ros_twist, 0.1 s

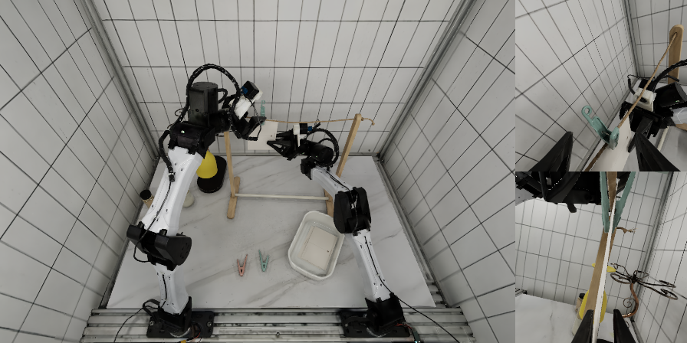R 504 19 330, -9 94 34, 98 2 21, 17. L 467 69 474, 64 -73 -23, -76 -55 -34, 57. Camera -117 67 896, 64 0 -76, 0 -100 0

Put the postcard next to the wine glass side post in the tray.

right_twist: {linear: {x: 0.000, y: 0.000, z: 0.000}, angular: {x: 0.02, y: -0.04, z: 0.00}}
right_gripper: {position: 0.016}
left_twist: {linear: {x: 0.000, y: -0.001, z: -0.004}, angular: {x: 0.02, y: 0.02, z: -0.01}}
left_gripper: {position: 0.056}
